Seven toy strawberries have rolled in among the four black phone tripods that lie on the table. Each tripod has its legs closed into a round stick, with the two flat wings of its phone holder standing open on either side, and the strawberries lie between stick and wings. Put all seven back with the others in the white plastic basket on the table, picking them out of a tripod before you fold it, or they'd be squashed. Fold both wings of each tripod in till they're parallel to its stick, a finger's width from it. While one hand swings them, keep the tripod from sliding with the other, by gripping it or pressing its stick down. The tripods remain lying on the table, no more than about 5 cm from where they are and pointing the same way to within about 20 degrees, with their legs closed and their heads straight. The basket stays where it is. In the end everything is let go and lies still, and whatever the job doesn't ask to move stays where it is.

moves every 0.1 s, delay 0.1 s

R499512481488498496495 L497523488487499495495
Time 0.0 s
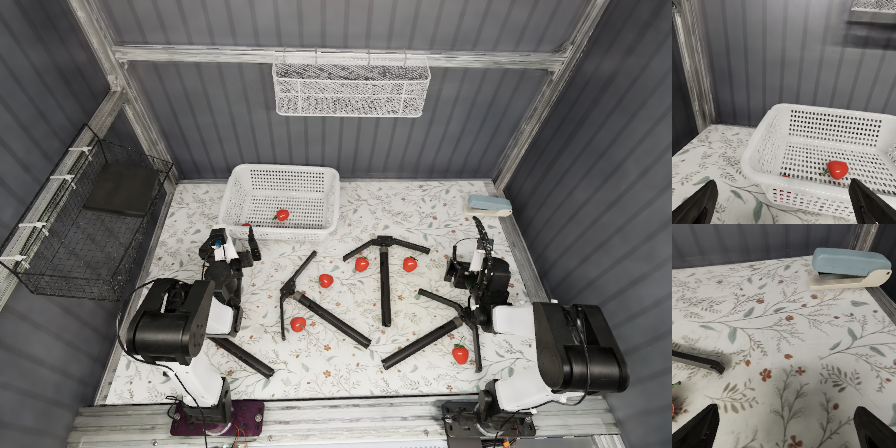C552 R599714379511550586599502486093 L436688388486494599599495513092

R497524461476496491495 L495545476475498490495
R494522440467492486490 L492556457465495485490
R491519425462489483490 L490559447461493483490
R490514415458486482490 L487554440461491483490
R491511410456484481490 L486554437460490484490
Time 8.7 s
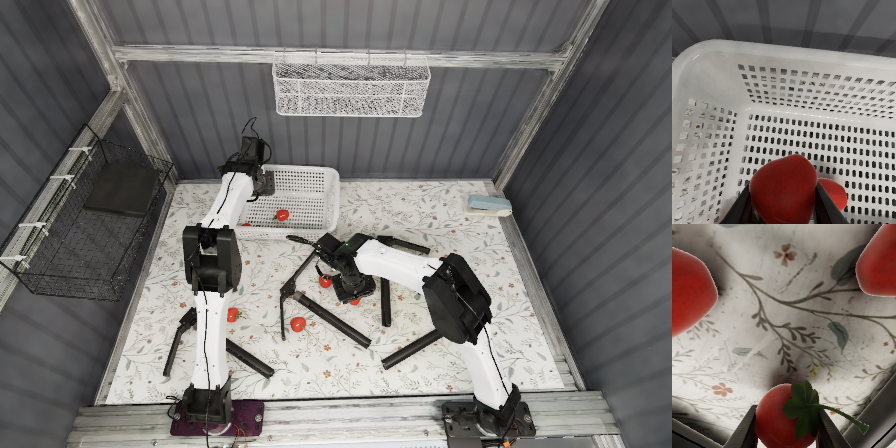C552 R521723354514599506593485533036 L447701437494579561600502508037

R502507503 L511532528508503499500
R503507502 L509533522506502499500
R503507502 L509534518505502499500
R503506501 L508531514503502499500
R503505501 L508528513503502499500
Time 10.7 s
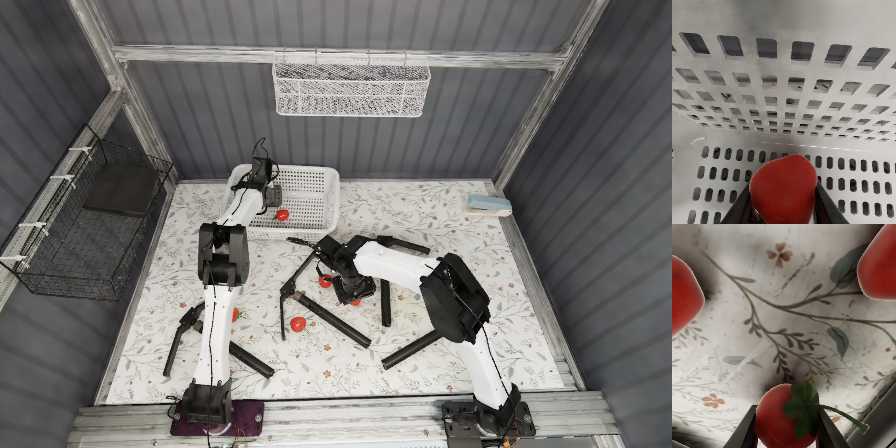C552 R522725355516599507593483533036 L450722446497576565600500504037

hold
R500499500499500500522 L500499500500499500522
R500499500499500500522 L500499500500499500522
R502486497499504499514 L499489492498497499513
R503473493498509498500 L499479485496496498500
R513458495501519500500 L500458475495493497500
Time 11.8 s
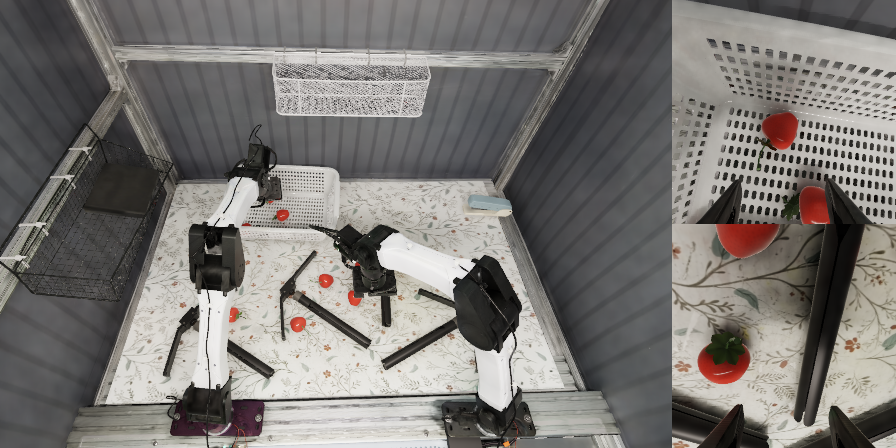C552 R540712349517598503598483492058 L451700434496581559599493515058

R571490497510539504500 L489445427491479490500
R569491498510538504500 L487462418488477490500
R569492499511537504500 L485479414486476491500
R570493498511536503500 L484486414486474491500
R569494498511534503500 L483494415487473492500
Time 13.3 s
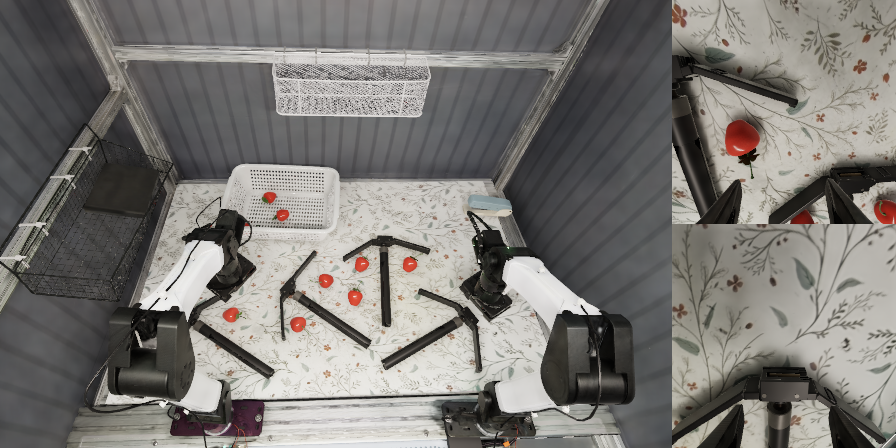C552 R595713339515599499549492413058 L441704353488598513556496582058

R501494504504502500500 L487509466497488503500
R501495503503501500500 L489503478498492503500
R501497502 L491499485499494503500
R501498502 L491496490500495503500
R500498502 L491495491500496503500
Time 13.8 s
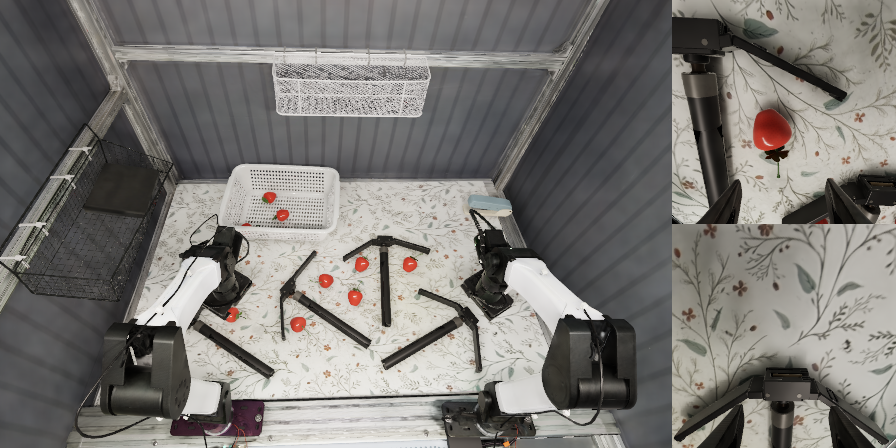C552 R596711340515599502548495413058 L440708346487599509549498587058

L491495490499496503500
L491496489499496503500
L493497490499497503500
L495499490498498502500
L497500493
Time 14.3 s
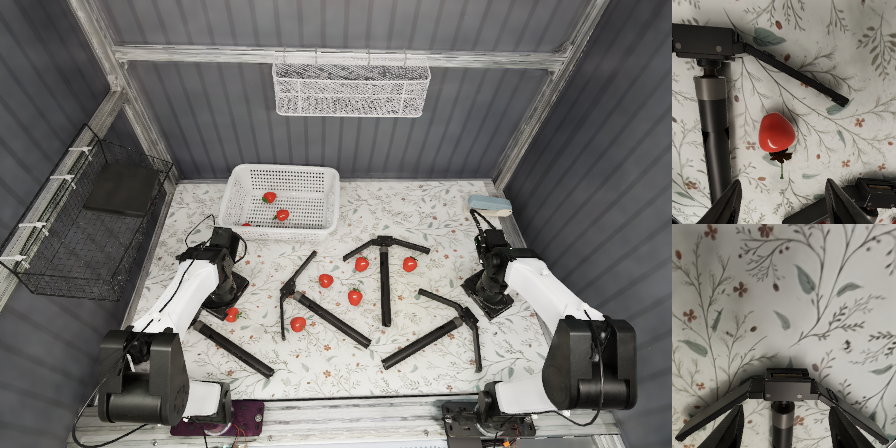C552 R596711340515599503548495412058 L438707345485598510546498589058

L499500496
hold
hold
hold
hold
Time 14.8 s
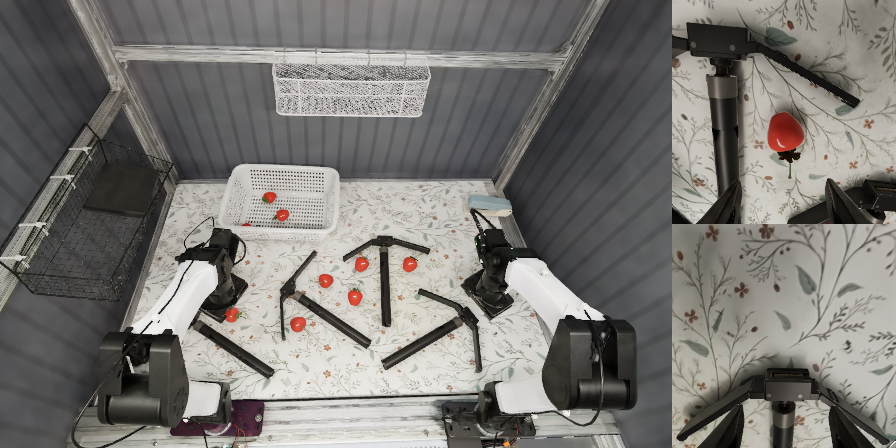C552 R596711340515599503548495412058 L437707343484598508545500589058

hold
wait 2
L500512508503501500500
L499525515506501500500
L499534514505501500500
L498537514504501500500
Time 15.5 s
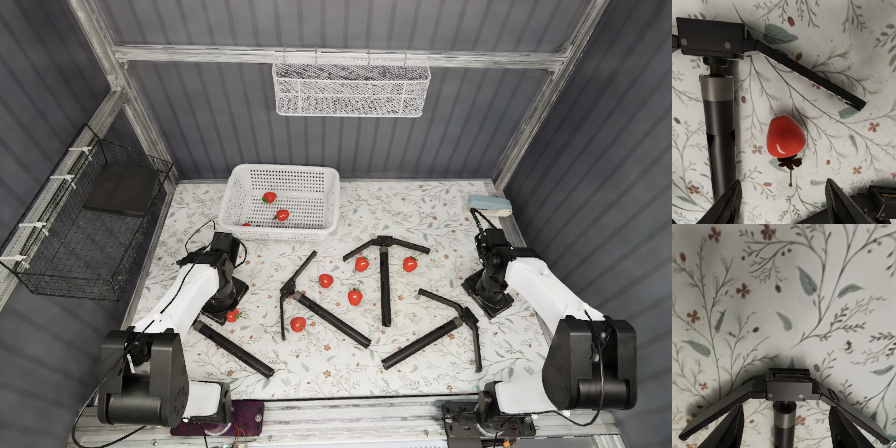C552 R596711340515599503548495412058 L437711343484598509545499589058

L497532512503501500500
L497527510502501500500
L498520507501501500500
L499516505500501500500
L499511504
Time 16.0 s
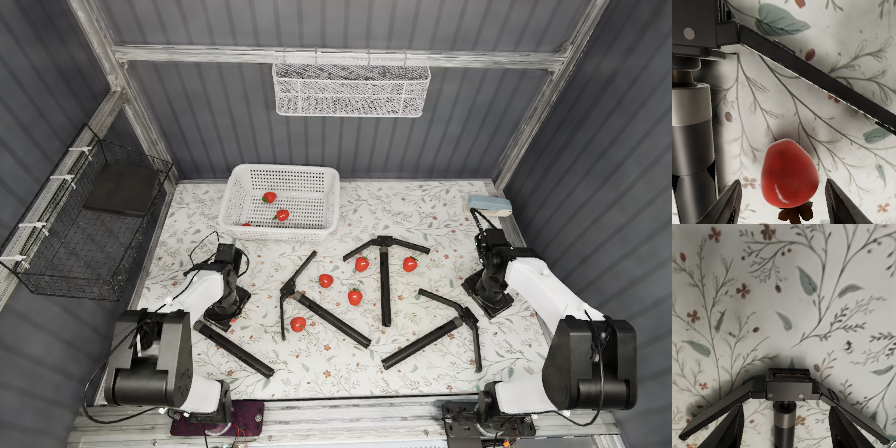C552 R596711340515599503548495412058 L436722343484598508545500589058

L499507504
L499505504
L499505503
L499505502
L499505501
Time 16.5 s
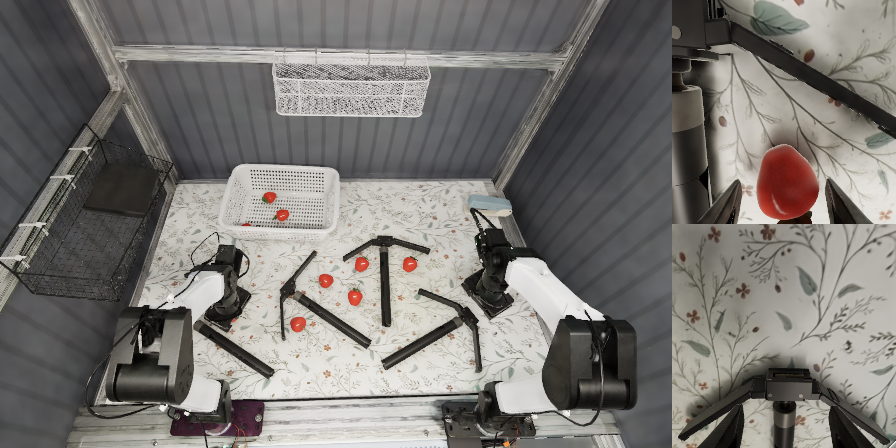C552 R596711340515599503548495412058 L436723344484598509545499589058

L500504501
L500502501
hold
hold
hold
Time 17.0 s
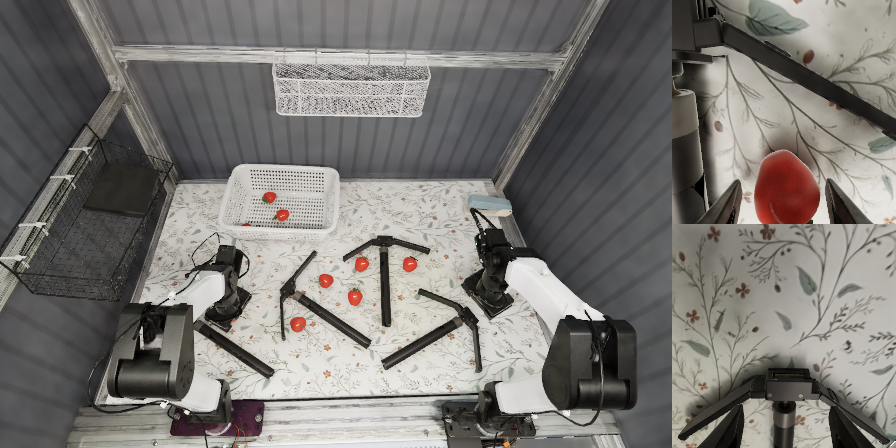C552 R596711340515599503548495412058 L436724344484598509546499589058

hold
L500500500500500500495
L500499500500500500495
L500499500500500500490
L500500500500500500490
L500500500500500500490
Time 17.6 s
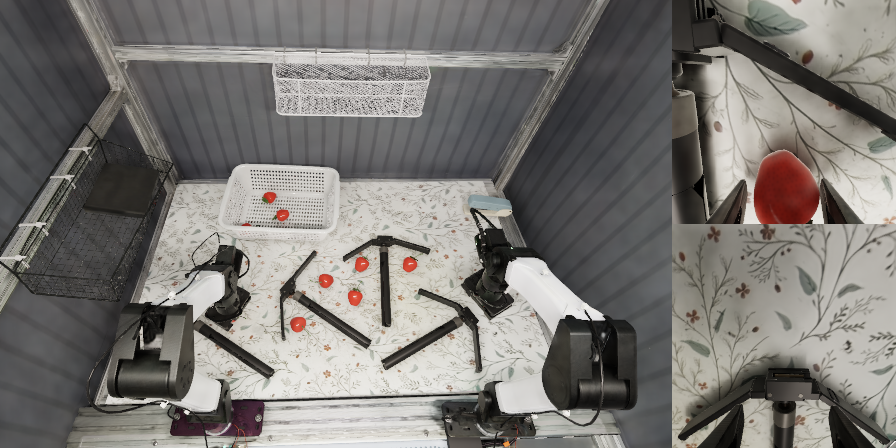C552 R596711340515599503548495412058 L436724344484598509546499589045

L500500500500500500490
L500500500500500500490
L500500500500500500490
L501485493497502499490
L502471486495505499490
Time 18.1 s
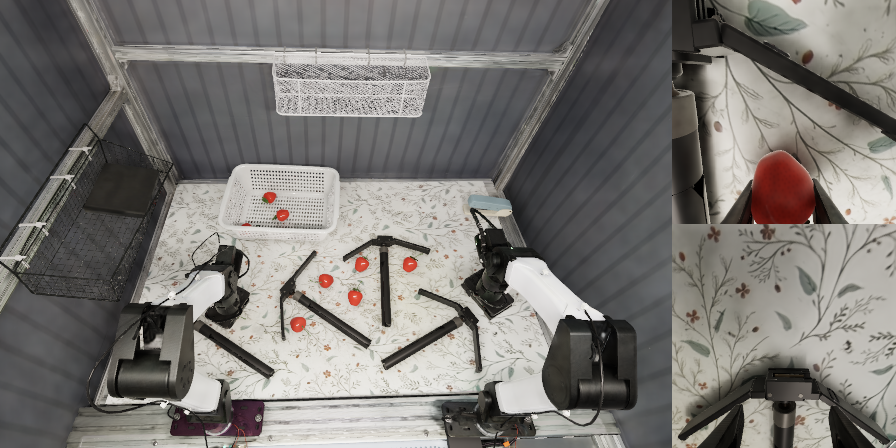C552 R596711340515599503548495412058 L436724344484598508546500589036

L507451502499511499495
L513436523505516498495
L519437547509521498495
L525444558510524499505
L528456562509525500500
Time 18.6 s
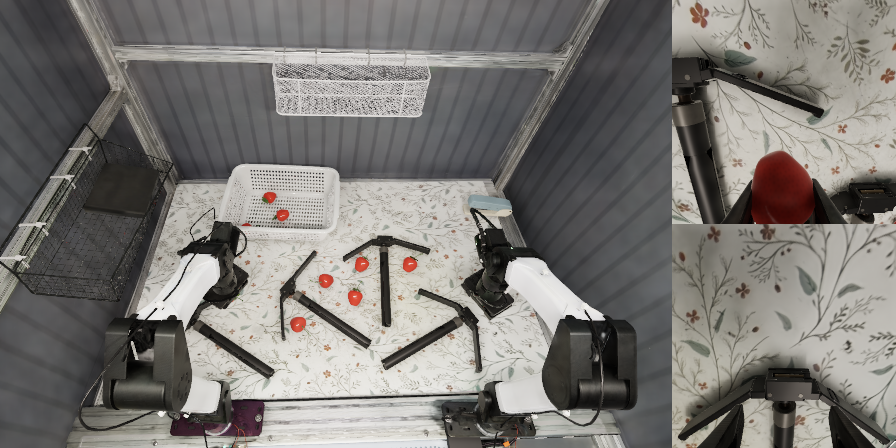C552 R596711340515599503548495412058 L438705354485597517558494581036

L528463564508526500500
L528464566509526501500
L528463568510526502500
L530465571511526503500
L531467572511527503500
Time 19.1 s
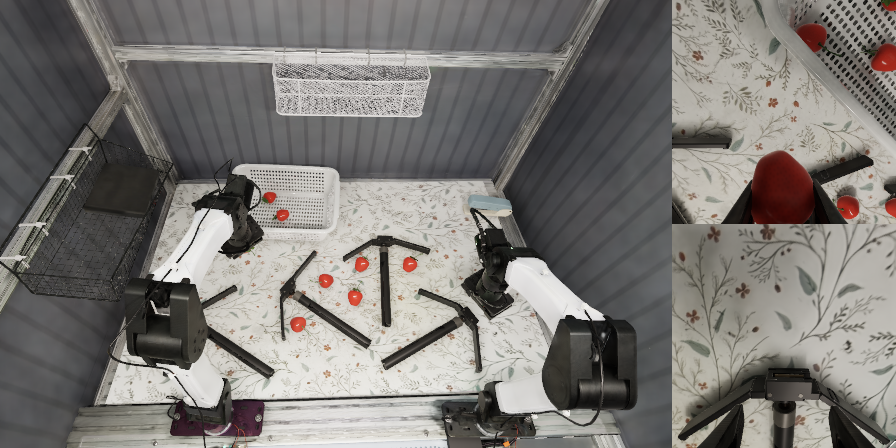C552 R596711340515599503548495412058 L447691381490594533579488560036

L531473574512527505500
L532476575513528506500
L534484578515528507500
L535490582517528507500
L534507579518526508500
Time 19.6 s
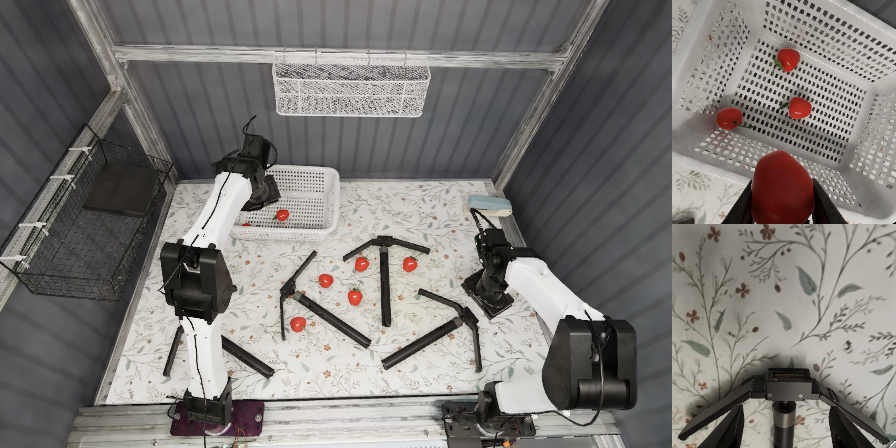C552 R596711340515599503548495412058 L456683411496587549594487531036

L533519577519524508500
L530528565516520506500
L528528559515517505500
L524527547513513502500
L521526539511509500500
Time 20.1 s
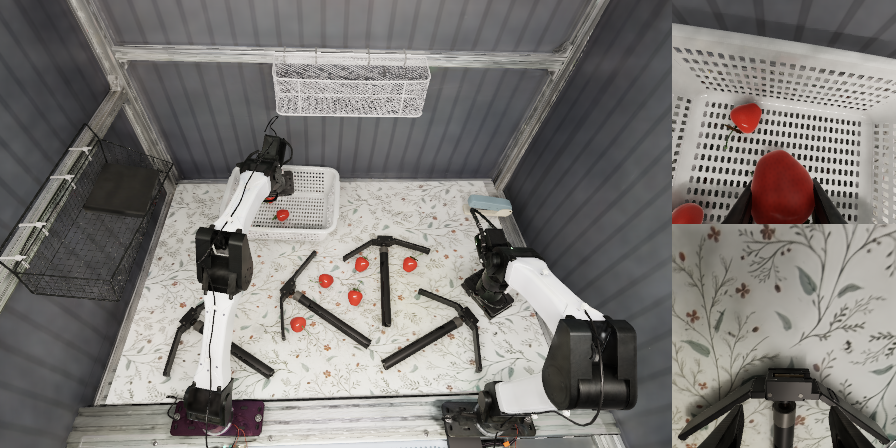C552 R596711340515599503548495412058 L463701435500580559600496505036

L518526530509506499500
L517527525507504498500
L516525521506504497500
L515524518505503497500
L514520516504503497500
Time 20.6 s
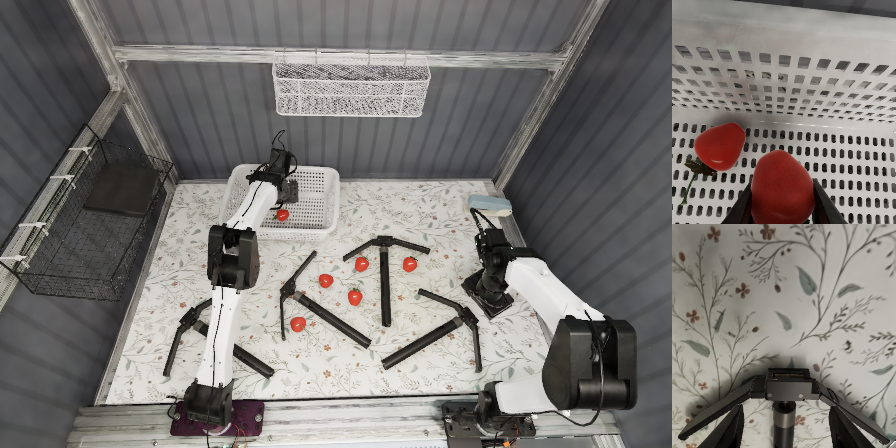C552 R596711340515599503548495412058 L464716441500580560600497503036

L514516515504503497500
L514508515505503497500
L513502514506503497500
L513495513506503497500
L513493513506503497500
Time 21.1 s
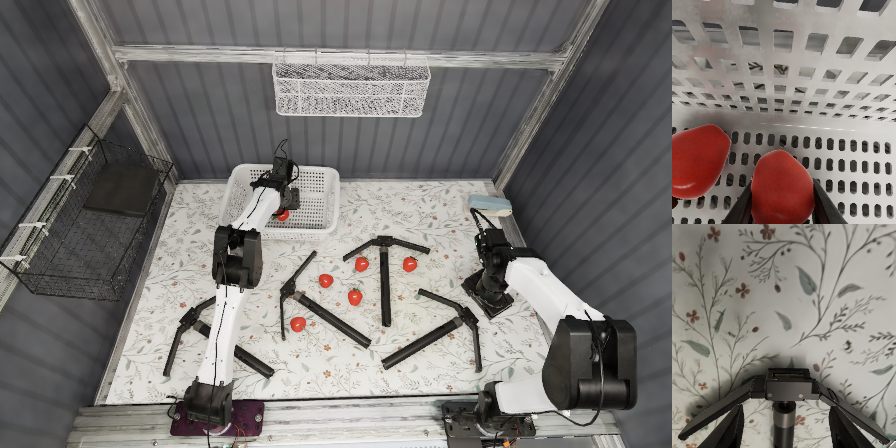C552 R596711340515599503548495412058 L465724442500581558600498503036

L512494511506503497500
L512495510505503497500
L512495509505503497500
L512496508504502497500
L511496507504502498500
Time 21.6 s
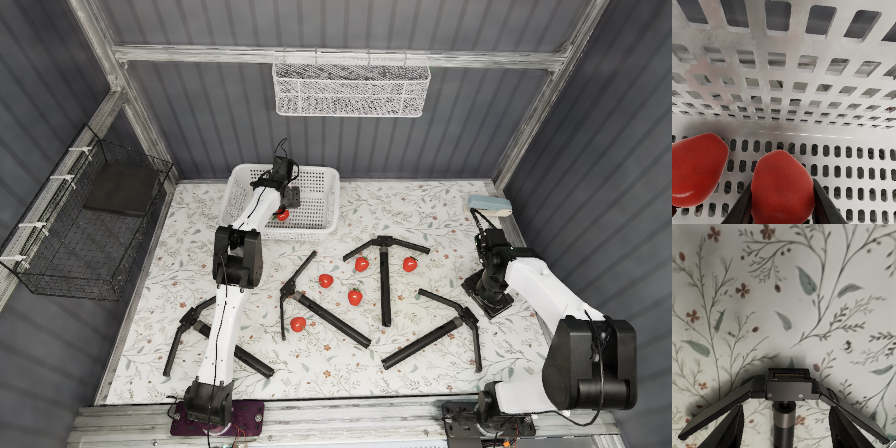C552 R596711340515599503548495412058 L465723443501580560600497502036

L509497505503502499500
L506497503
L503497502
L499498501
L498499501
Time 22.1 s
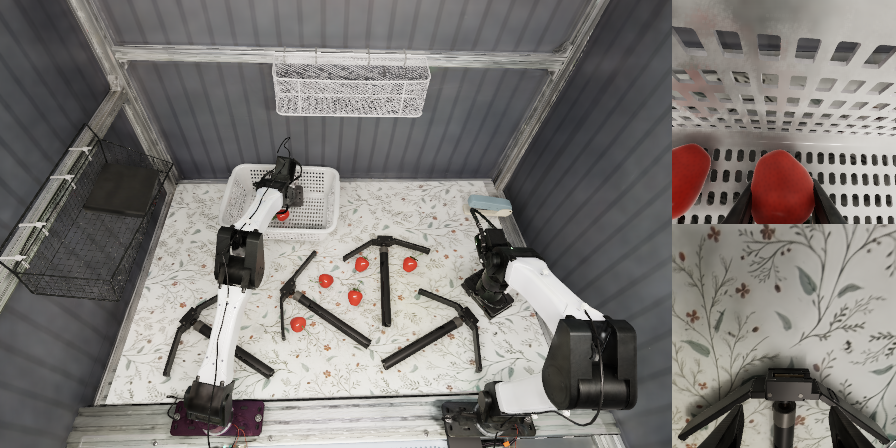C552 R596711340515599503548495412058 L468722444504578562600495500036

hold
hold
L498501499
L498502499
L499501499
L499501499
L499502499
L499501499
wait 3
L500500499499500500523
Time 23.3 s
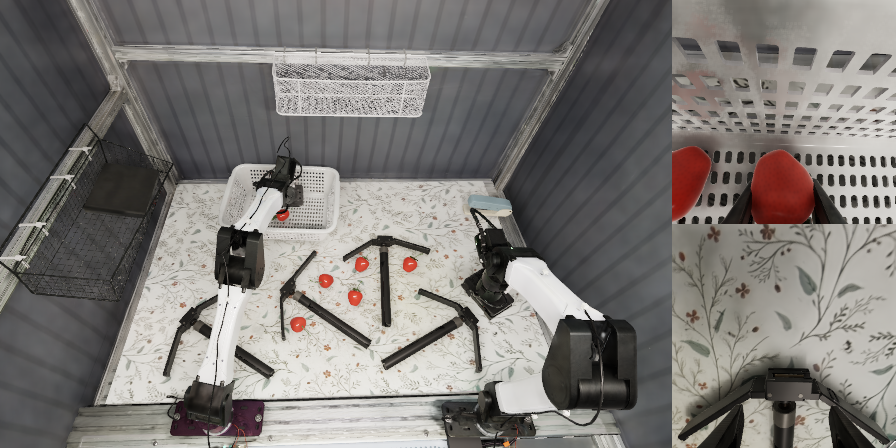C552 R596711340515599503548495412058 L468722445504578562600496500036

L500500499499500500523
L500488493499502501514
L499477487499505503500
L498455478499509505500
L497428473501511507500
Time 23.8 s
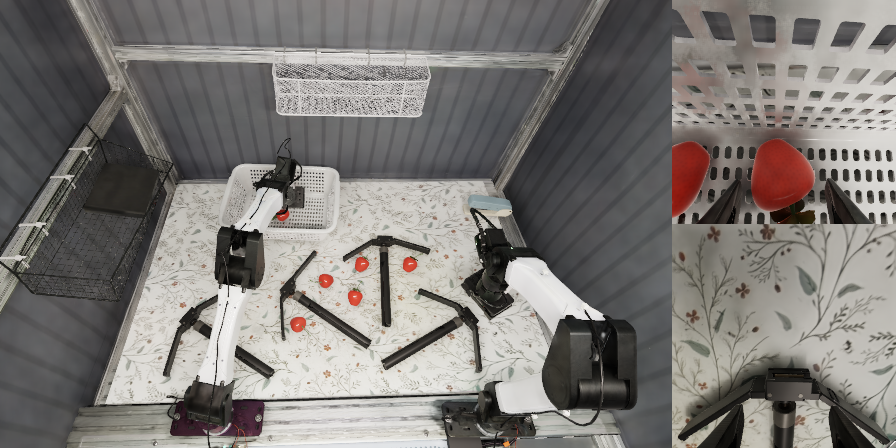C552 R596711340515599503548495412058 L468724442503580559600498498058

L499403469505514508500
L500394464506517509500
L502410448501521511500
L506431435496525514500
L510460421489529516500
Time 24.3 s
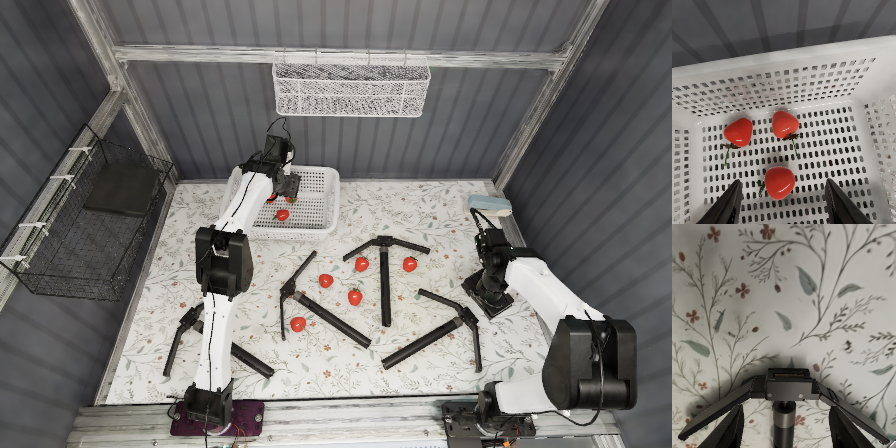C552 R596711340515599503548495412058 L466693430505579561598509480058

L513476414486531517500
L514487411486532516500
L513492411486533515500
L512497413488534513500
L512500416490534511500
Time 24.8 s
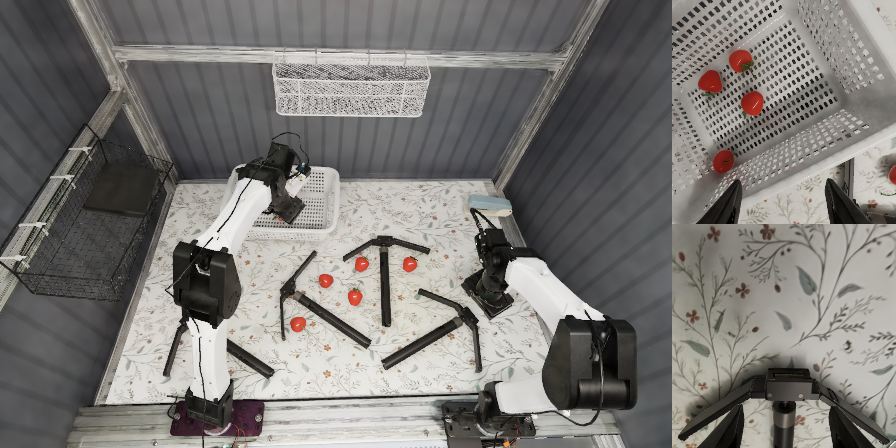C552 R596711340515599503548495412058 L470687399508590543579520443058

L512508417491535509500
L513512419492535508500
L513518421493535506500
L513522424493534504500
L512525427494533502500
